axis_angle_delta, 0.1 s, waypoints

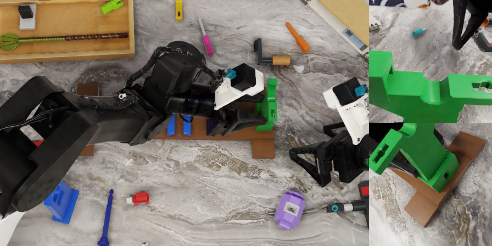R 256 -239 87, 38 63 -68, 57 -74 -37, 94. L 324 -155 63, -2 -96 -27, -100 1 5, 35. Camera -4 -6 834, 36 -2 -93, 1 -100 3

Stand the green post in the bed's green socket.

right position: 0.0 0.0 0.0; rotation: 0.01 0.92 0.40 0.6
left position: 0.2 0.1 -0.3; rotation: 0.23 0.86 0.46 0.4; gripper: 0.0
